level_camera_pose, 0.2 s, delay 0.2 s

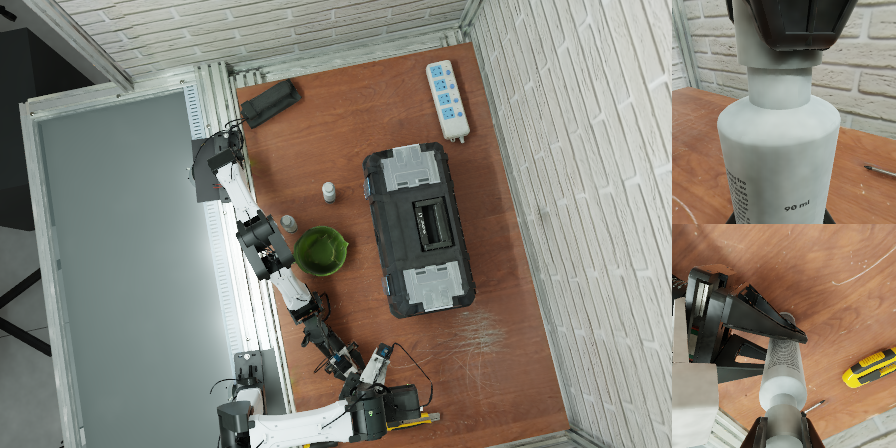R 57 1161 -229, 1 100 0, 90 -1 -43, 20. L 59 1262 -230, 69 1 -73, -73 0 -69, 34. Camera 1332, -1 99 13, 100 1 0
R514790193501600500590499457020 L515816193569501427427500431034

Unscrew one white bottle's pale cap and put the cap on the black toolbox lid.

R514786193500600500592500461000 L515816193569501427427500431000
